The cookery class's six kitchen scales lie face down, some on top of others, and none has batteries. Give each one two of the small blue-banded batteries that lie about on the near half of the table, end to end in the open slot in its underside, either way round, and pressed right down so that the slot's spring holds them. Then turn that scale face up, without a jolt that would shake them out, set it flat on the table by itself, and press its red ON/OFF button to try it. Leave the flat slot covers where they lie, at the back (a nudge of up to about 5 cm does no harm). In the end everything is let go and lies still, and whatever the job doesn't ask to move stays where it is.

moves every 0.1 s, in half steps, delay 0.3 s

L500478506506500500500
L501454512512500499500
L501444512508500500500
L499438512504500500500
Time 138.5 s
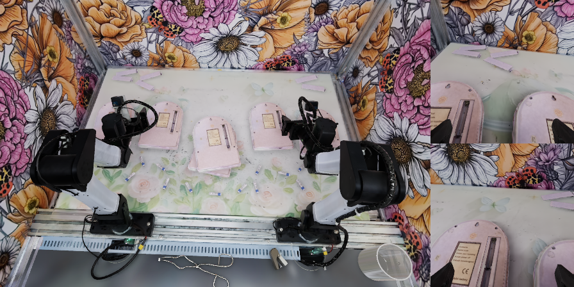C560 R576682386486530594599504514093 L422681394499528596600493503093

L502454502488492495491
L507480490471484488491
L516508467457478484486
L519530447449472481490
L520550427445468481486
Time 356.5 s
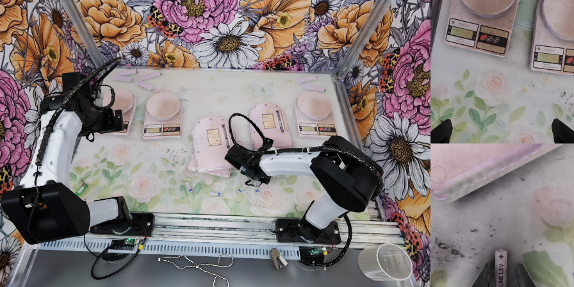C560 R542708343525587542590496456026 L412663362494591540599500515093

R499510488494502504491
R501508488494502502491
R500486492496502502491
R498464498500502504491
R496442498
R492422502502502506491
R491416517510492505491
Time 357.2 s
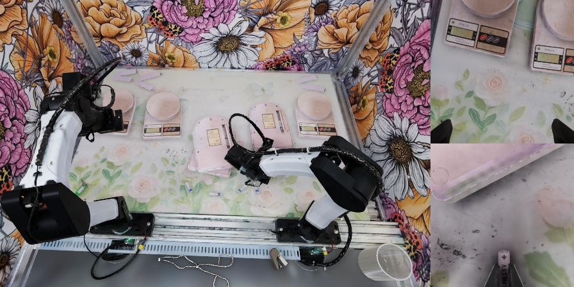C560 R542708343525587542589496455009 L412663362494591540599500515093

R499420520514484501491
R516432539514480497491
R524434565516478495491
R529436583518480495491
R512444569518480497491
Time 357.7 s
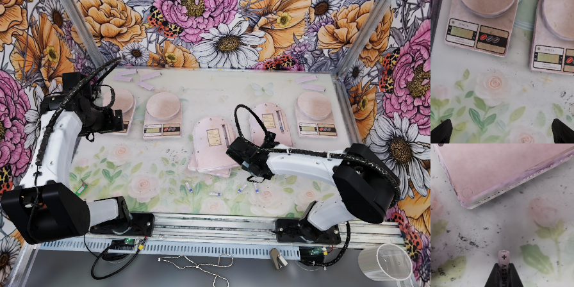C560 R542698344522586545591499459009 L412663362494591540599500515093

R502446576520478501491
R503446586522476503491
R510444602524476503491
R501448584520480505491
R493450589522476507491
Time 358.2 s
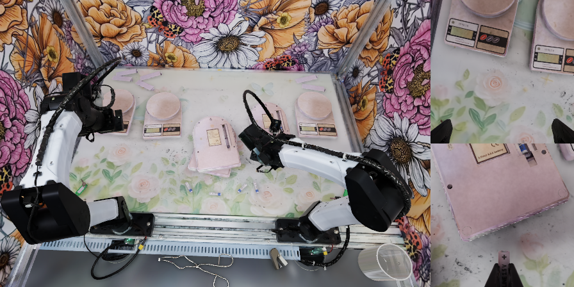C560 R549693354522584550594496467009 L412663362494591540599500515093

R495456594522474507491
R504460606522474505491
R497460588520478505491
R491458593522474507491
R494456601524472507491
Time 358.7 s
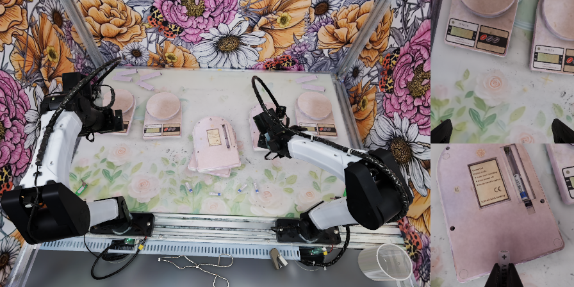C560 R555690367518580557597496474009 L412663362494591540599500515093

R504458614526472507491
R501458594524478505491
R495456594526476505491
R498456600528474504491
R505460616530472504491
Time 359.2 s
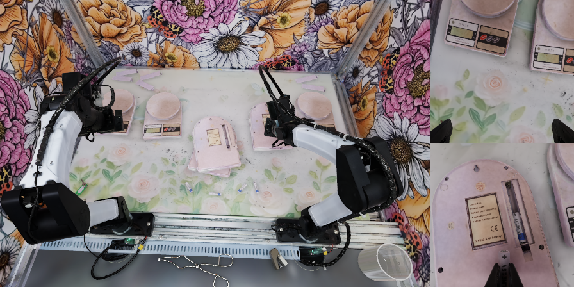C560 R560690380513578561598497483009 L412663362494591540599500515093

R505460596528478504491
R501464592528476504491
R497466588530476504491
R499470590530476504491
R503470582528480504491
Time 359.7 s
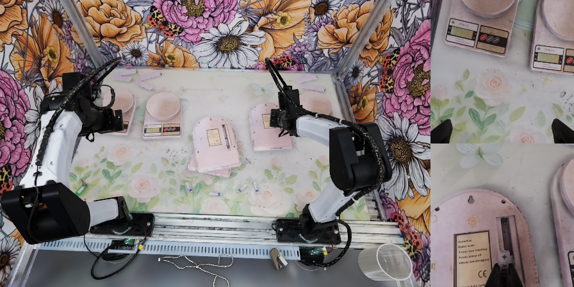C560 R565692393507575566600497492009 L412663362494591540599500515093

R500464574528482504491
R492454563526484505491
R489458547524488503491
R488466533520490503491
R489472527518492503491
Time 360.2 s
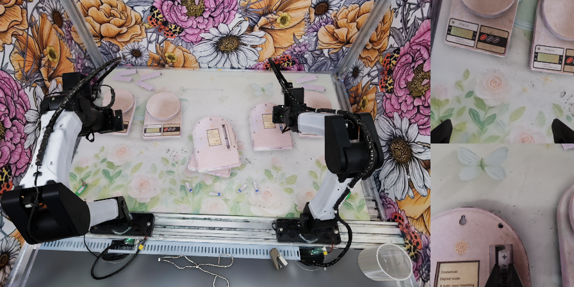C560 R568696402501572570600498500009 L412663362494591540599500515093

R489482521516492505491
R491490515514494503491
R493496512512494503491
R493492512512494503491
R493484516514494503491
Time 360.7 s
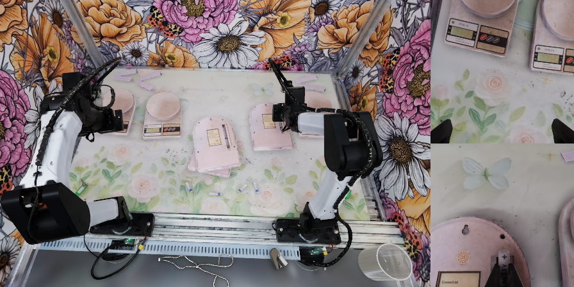C560 R567695404500569573600498502009 L412663362494591540599500515093

R491478519514494503491
R491474521514494503491
R491474521514494503491
R493476520512494503491
R491476521512496503491
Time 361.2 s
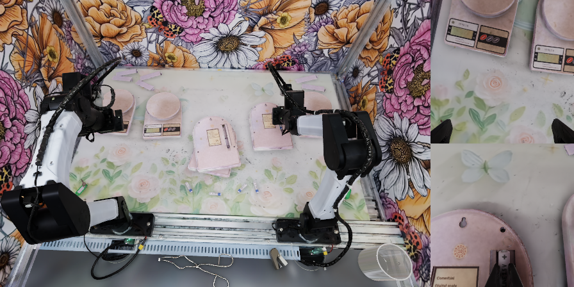C560 R567697403499569573600498503009 L412663362494591540599500515093

R493480516510496503491
R497484514508498504491
R499488510506498502491
R500494506
R500496504
